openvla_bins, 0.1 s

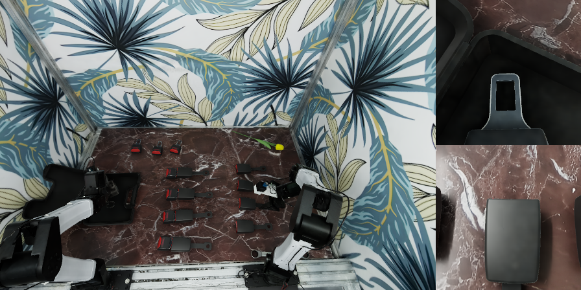R 186 235 869, -68 43 59, 3 -79 62, 66. L -494 192 903, -34 -1 94, 87 -40 30, 53. Camera 894, 4 -61 -79

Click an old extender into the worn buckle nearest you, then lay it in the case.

128 128 128 128 128 128 182 128 129 130 128 128 128 33
